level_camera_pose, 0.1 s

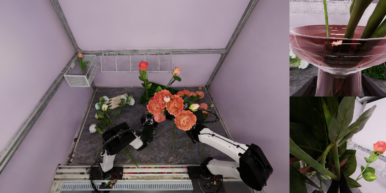R 75 529 387, -90 -26 35, 43 -36 83, 4. L 31 740 466, 7 -1 100, 100 -2 -7, 74. Camera 878, -1 76 65, 100 1 0
R519632347410474535543464583004 L508685366507499600600498493074

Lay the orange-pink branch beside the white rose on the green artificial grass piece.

R520628345411470535544465582000 L508685366507499600600498493033
